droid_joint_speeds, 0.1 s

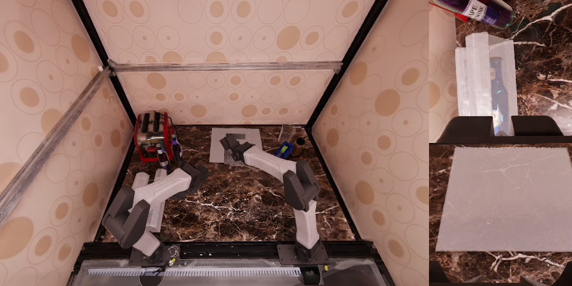R joints 38 119 94 -35 24 34, 411 -44 76, 62 -4 -78, -5 -100 1, 50. L joints -37 89 59 -67 -43 -30, 210 268 98, 33 60 -73, -6 -76 -65, 0. Camera -125 62 876, 64 -1 -77, -1 -100 0

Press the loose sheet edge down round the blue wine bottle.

[0.00, 0.00, 0.00, 0.00, 0.00, 0.00, 0.33, -0.27, 0.82, 0.10, -0.31, -0.42, -0.71, 1.00]
